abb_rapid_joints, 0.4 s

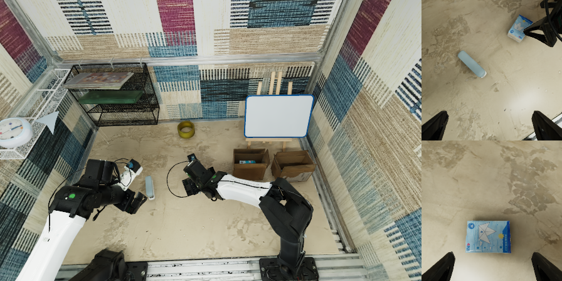R joints 50 104 68 -16 15 19, 331 21 80, 57 28 -78, 44 -90 0, 91. L joints -12 54 61 -66 9 19, 218 233 210, 45 -25 -86, -54 -84 -4, 91. Camera -108 -48 901, 62 1 -79, -2 -100 -3
T_ROB_R: MoveAbsJ [50.2,104.3,67.9,-16.1,15.4,18.6], vmax, fine, tool0;
T_ROB_R: g_MoveTo 91.1;
T_ROB_L: MoveAbsJ [-11.7,53.6,61.1,-66.0,8.8,19.5], vmax, fine, tool0;
T_ROB_L: g_MoveTo 90.9;

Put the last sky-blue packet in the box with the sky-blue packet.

T_ROB_R: MoveAbsJ [50.6,105.8,66.9,-10.7,16.6,17.9], vmax, fine, tool0;
T_ROB_R: g_MoveTo 91.8;
T_ROB_L: g_MoveTo 91.8;
